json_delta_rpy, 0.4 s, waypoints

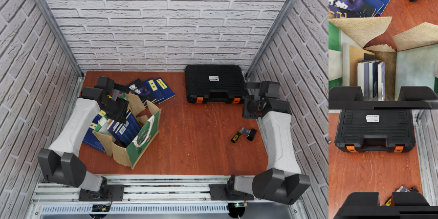R 300 -356 218, 58 -1 -82, -1 -100 0, 0. L 279 207 195, 25 -37 -89, -46 -86 23, 18. Camera -118 25 928, 54 -1 -84, -1 -100 1

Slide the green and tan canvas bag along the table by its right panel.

{"right": {"position": {"x": 0.0, "y": 0.0, "z": 0.1}}, "left": {"position": {"x": -10.0, "y": 6.2, "z": 56.9}, "rotation": {"roll": -0.5, "pitch": -0.9, "yaw": 0.6}, "grip": 0.25}}
